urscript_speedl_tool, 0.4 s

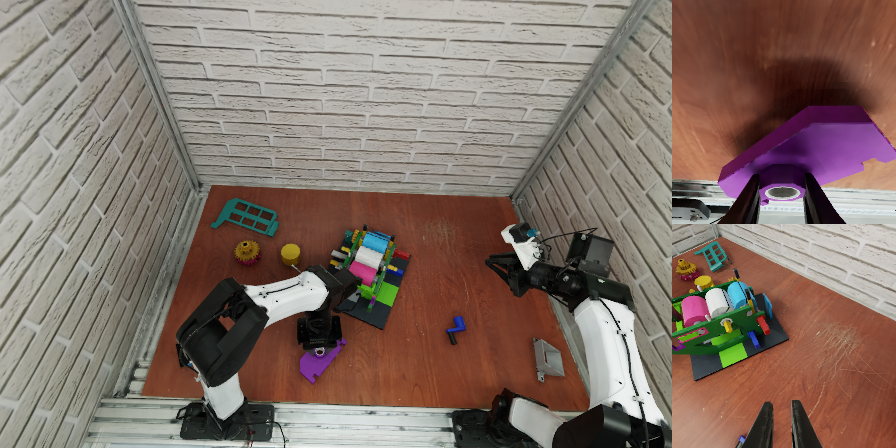R 385 654 408, -53 54 65, 78 0 63, 16. L -10 855 267, 2 96 -27, 100 0 9, 30. Camera 905, 3 79 61, 100 -4 0

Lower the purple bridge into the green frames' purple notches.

speedl(in_tool([0.000, 0.000, 0.000, 0.00, 0.00, 0.00]), a=5) # right
rq_move(215) # right
speedl(in_tool([0.001, 0.002, -0.002, 0.00, 0.00, 0.00]), a=5) # left
rq_move(205) # left
